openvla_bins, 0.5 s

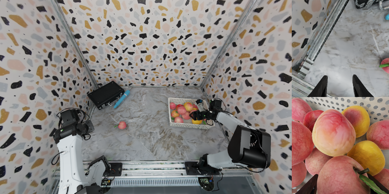R 396 142 813, -25 14 96, 95 -13 27, 78. L -369 197 629, -26 23 94, 86 -39 34, 40. Camera 790, 2 -64 -77

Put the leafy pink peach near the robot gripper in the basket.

127 111 107 127 128 128 210 128 128 128 128 128 128 108
